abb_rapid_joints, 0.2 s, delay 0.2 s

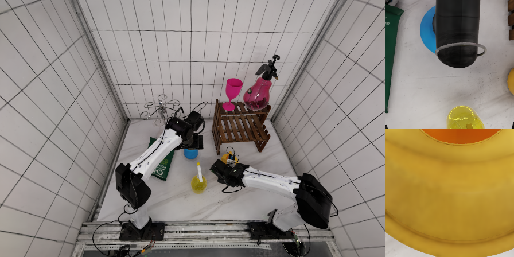R joints 51 88 54 -44 25 63, 238 -118 81, 45 -12 -89, -24 -97 0, 24. L joints -37 102 107 -75 -7 -35, 332 86 238, 34 -10 -94, -2 -99 10, 92. Camera -117 84 894, 65 -2 -76, -1 -100 2
T_ROB_R: MoveAbsJ [51.0,88.0,53.6,-43.5,24.8,63.1], vmax, fine, tool0;
T_ROB_R: g_MoveTo 24.0;
T_ROB_L: MoveAbsJ [-36.7,102.1,106.6,-74.7,-7.3,-35.2], vmax, fine, tool0;
T_ROB_L: g_MoveTo 92.5;

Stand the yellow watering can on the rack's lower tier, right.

T_ROB_R: MoveAbsJ [51.0,85.7,59.4,-51.3,24.8,63.0], vmax, fine, tool0;
T_ROB_R: g_MoveTo 0.0;
T_ROB_L: g_MoveTo 92.8;
